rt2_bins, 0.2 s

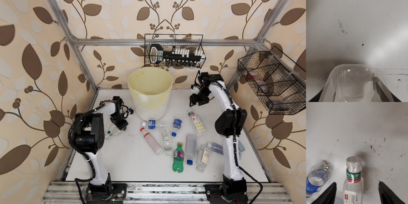R 487 -221 107, 6 17 -98, 25 -96 -15, 64. L 369 284 18, 2 -4 -100, -69 -72 1, 57. Camera -57 63 802, 63 1 -77, 1 -100 0

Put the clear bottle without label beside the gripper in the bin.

0 128 128 128 128 128 128 80 127 128 127 128 128 129 178
